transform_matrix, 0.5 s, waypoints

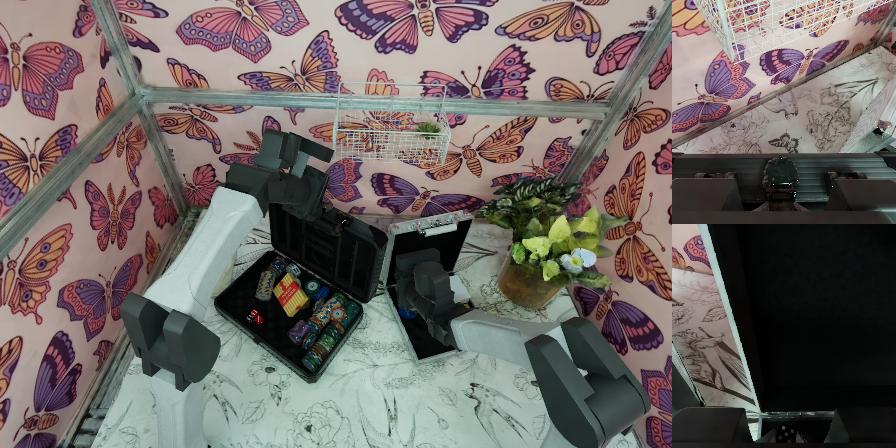R 430 -103 65, 84 26 -47, 30 -95 1, 16. L 472 117 281, 64 -43 -63, -55 -83 1, 19. Camera -82 47 822, 69 3 -72, 5 -100 2
right matrix: 0.449 0.303 0.841 0.430 0.153 -0.953 0.261 -0.103 0.880 0.012 -0.474 0.065; gripper: 0.016
left matrix: 0.533 -0.551 0.642 0.472 -0.341 -0.834 -0.433 0.117 0.775 0.012 -0.632 0.281; gripper: 0.019

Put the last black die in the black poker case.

right matrix: 0.375 0.640 0.671 0.342 0.326 -0.768 0.551 -0.092 0.868 0.012 -0.496 0.122; gripper: 0.010
left matrix: 0.531 -0.551 0.643 0.472 -0.341 -0.834 -0.434 0.117 0.776 0.011 -0.631 0.281; gripper: 0.000
